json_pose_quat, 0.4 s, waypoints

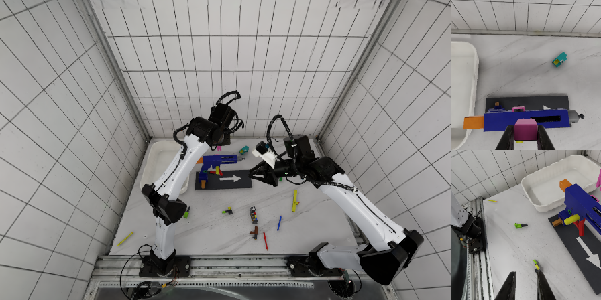R 246 -39 329, 16 84 -51, 91 -32 -25, 18. L 417 90 337, 65 -3 -76, 2 -100 5, 17. Camera -120 61 893, 65 0 -76, 0 -100 0
{"right": {"position": [0.246, -0.039, 0.329], "rotation": [0.367, -0.743, -0.453, -0.330], "gripper": 0.018}, "left": {"position": [0.417, 0.090, 0.337], "rotation": [0.020, 0.939, 0.018, 0.344], "gripper": 0.017}}

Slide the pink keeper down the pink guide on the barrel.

{"right": {"rotation": [0.366, -0.743, -0.452, -0.330], "gripper": 0.019}, "left": {"position": [0.427, 0.099, 0.311], "rotation": [-0.011, 0.940, 0.025, 0.339], "gripper": 0.000}}
